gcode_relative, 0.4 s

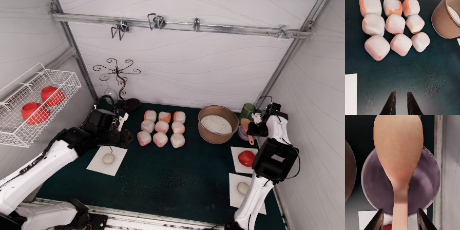R 502 -485 96, 36 1 -93, 0 -100 -1, 42. L 302 152 221, 57 -41 -71, -21 -91 36, 17. Camera -91 -58 804, 69 4 -72, 10 -99 4

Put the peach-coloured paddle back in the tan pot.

T1 G91 G1 X6.2 Y0.3 Z-14.3 A-0.1 B-0.1 C0.6 S41.6
T2 G91 G1 X0.0 Y0.0 Z0.0 A0.0 B0.0 C0.0 S15.7
